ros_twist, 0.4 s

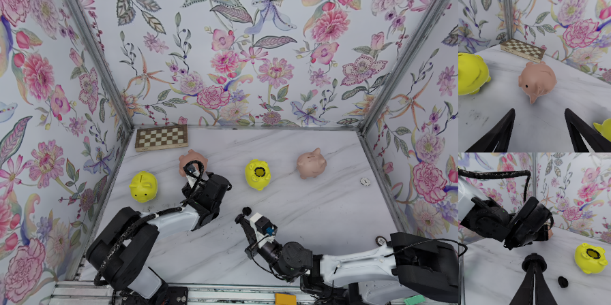R 171 38 198, 74 67 -1, 67 -74 1, 1. L 366 193 119, 86 32 -41, 43 -87 22, 75. Camera -136 62 884, 64 2 -77, 1 -100 -1

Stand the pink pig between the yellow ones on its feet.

right_twist: {linear: {x: 0.000, y: 0.000, z: 0.000}, angular: {x: 0.00, y: 0.00, z: 0.00}}
right_gripper: {position: 0.000}
left_twist: {linear: {x: 0.034, y: 0.009, z: -0.017}, angular: {x: -0.08, y: 0.11, z: -0.12}}
left_gripper: {position: 0.050}
